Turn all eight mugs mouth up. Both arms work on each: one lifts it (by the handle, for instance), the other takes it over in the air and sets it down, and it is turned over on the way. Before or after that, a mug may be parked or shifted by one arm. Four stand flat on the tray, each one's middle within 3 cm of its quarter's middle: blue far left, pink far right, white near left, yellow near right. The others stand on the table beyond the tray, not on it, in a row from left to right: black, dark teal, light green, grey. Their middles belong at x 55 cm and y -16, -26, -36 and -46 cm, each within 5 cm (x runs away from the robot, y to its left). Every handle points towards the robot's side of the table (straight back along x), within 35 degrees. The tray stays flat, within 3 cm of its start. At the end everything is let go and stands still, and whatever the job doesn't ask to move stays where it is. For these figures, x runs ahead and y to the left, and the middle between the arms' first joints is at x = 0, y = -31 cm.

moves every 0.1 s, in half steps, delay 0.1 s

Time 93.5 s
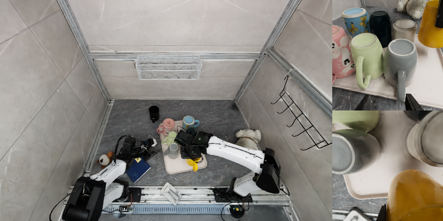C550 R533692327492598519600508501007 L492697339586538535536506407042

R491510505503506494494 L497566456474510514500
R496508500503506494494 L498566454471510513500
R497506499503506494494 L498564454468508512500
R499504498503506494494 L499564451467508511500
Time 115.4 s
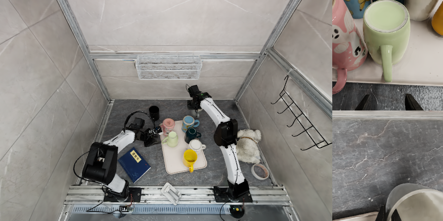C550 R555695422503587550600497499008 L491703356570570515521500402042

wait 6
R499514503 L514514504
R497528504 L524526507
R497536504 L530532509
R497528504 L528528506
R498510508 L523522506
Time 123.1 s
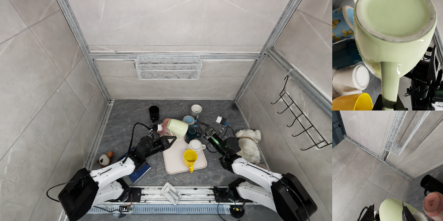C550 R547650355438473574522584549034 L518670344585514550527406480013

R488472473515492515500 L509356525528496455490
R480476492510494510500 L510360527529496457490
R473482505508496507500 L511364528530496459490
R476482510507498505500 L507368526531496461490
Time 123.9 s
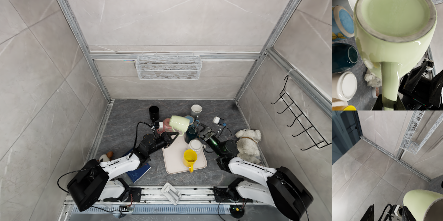C550 R541644353436464568512582556034 L521667349586507551517402485013

R484490508506500503500 L500372518533498464490
R489492506 L500376513533498469490
R492494502 L498376510534498471490
R496496500 L498376508535498472490
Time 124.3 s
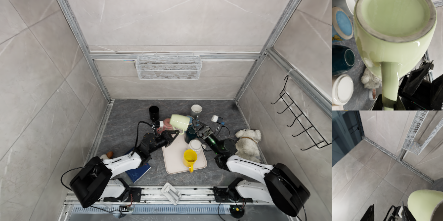C550 R540643354436463567511582556034 L522666350585505552514402486013

R496496500 L497378506535498472490
R496498500 L497380506535498472490
L497380506535498472490
L496388505533498473490
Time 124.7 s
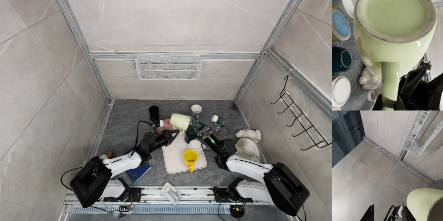C550 R539643354436462567511582557034 L522662351585501552511402483013

L493412499527498479490
L493440495519500485490
L493462495513500491490
L495474496511500494490
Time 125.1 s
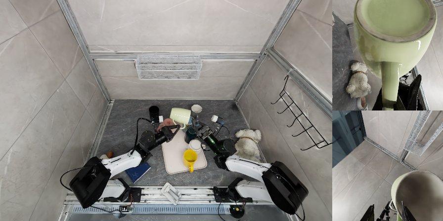C550 R539643354437460567511581558034 L522653352585489552503403474013

L498484496507500496490
L499492498
L499500498
hold
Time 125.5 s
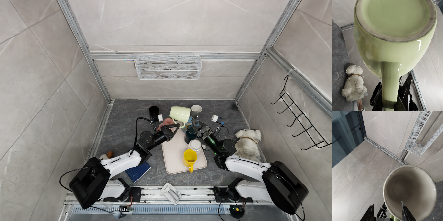C550 R539643354437461567511581558034 L521651351584485552501404471013

L500504500
L500506500
L500506500
L500506500
L500506500
L500506500
L500506500
L500506500
R479482520499496498500 L500506500
R461464541499492498500 L500506500
R457462543499492498500 L500506500
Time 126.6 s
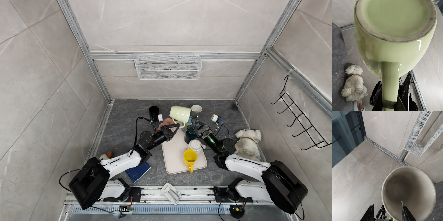C550 R537640357437460566511580559034 L521650351584485551501404471013

R469480530499494498500 L500506500
R479500516495494496500 L500506500
R481504510495496496500 L500506500
R482496509496496497500 L500504500
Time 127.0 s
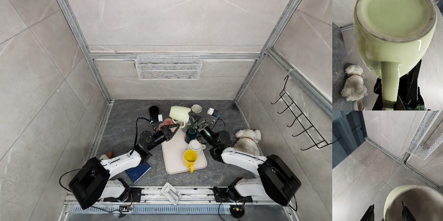C550 R533637362436460566510580559034 L521650351584485551501404471013

R482494509 L500504500
R485496510 L500504500
R489502508497498499495
R493502504499498498495
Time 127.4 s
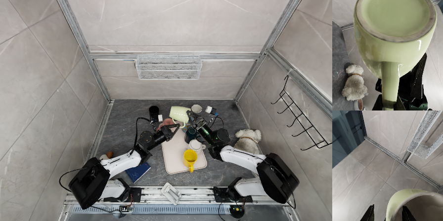C550 R531636363435460565510580559032 L521651351585486552502404471013

R496502502
hold
hold
hold
R498500501500498500471
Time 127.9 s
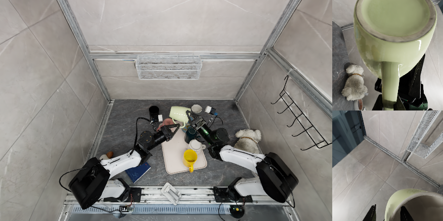C550 R531636363435461565510581558030 L521651351585486552502404471013

R498500501500498500471
R499498498500498500489 L500504500
R499500498503500496489 L502504499
R499498498504500495489 L502504499
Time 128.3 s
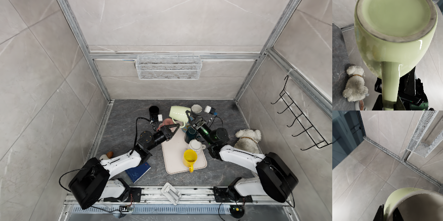C550 R531636363435461565508582557012 L521650351584485552502405469013

L502504499
L502504499
R498500496 L500504500
R498500496 L501504502
R498500496 L501504502
R498500496 L502504499
R498500496 L502504499
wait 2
